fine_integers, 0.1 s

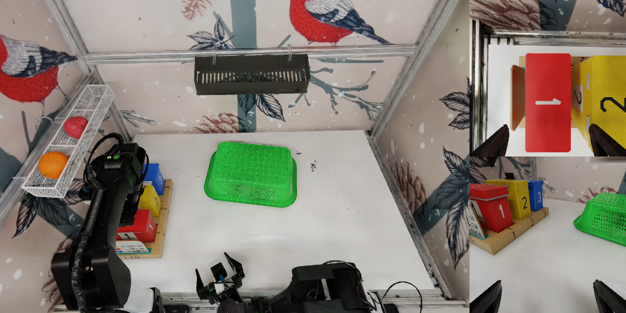R 130 135 88, 86 49 -16, 49 -87 0, 90. L 253 396 200, 0 42 -91, 100 2 1, 79. Camera -109 48 894, 63 2 -78, 0 -100 -3
12981,13454,8768,-20949,-5540,-17852,8996,25323,39571,20017,-19605,-20050,-4371,7947

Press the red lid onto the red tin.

12987,13451,8779,-20944,-5513,-17856,9040,25222,39470,20218,-19606,-20013,-4412,7998
